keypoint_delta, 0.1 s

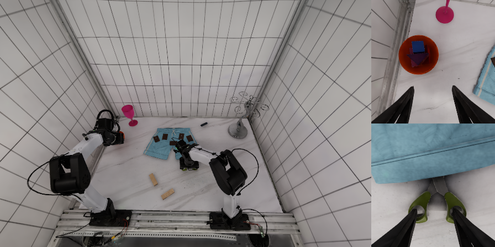R 15 861 413, -1 99 17, 100 0 6, 65. L -451 767 545, -9 87 48, 98 0 17, 68. Camera 880, 0 74 67, 100 1 0

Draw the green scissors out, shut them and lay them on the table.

R504505500504499500495500499 L500500500500500500500500500
